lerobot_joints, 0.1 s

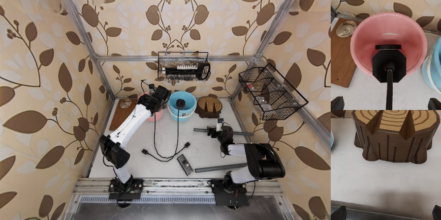R joints 1 86 20 39 0 0, 371 -298 74, 89 2 -46, 3 -100 1, 93. L joints -35 100 110 -66 -34 -36, 402 145 304, 70 19 -69, 24 -97 -3, 93. Camera -126 64 888, 63 1 -77, 0 -100 -1
{"right_j1.pos": 1.3, "right_j2.pos": 85.8, "right_j3.pos": 20.0, "right_j4.pos": 39.2, "right_j5.pos": 0.4, "right_j6.pos": -0.3, "right_grip.pos": 100, "left_j1.pos": -35.4, "left_j2.pos": 99.9, "left_j3.pos": 110.0, "left_j4.pos": -66.2, "left_j5.pos": -33.6, "left_j6.pos": -36.3, "left_grip.pos": 100}

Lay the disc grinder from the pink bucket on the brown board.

{"right_j1.pos": 1.3, "right_j2.pos": 85.8, "right_j3.pos": 20.0, "right_j4.pos": 39.2, "right_j5.pos": 0.4, "right_j6.pos": -0.3, "right_grip.pos": 100, "left_j1.pos": -34.9, "left_j2.pos": 99.8, "left_j3.pos": 108.0, "left_j4.pos": -62.4, "left_j5.pos": -34.4, "left_j6.pos": -36.4, "left_grip.pos": 100}
